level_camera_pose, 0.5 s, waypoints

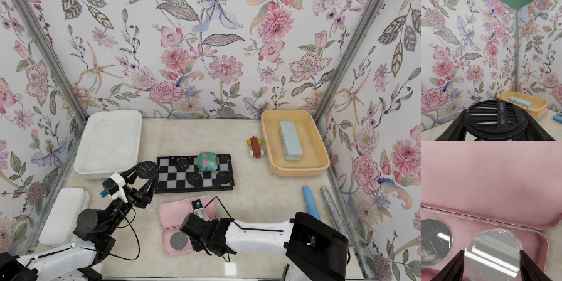R -15 866 309, -20 87 44, 92 1 39, 63. L -178 616 393, 58 -38 72, 78 -1 -63, 60. Camera 898, 1 77 64, 100 -1 0
R496717327480587544592501539063 L456654348558462572578499437060

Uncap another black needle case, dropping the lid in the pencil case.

R498718327482587546592499538048 L455655349557463573579500438053
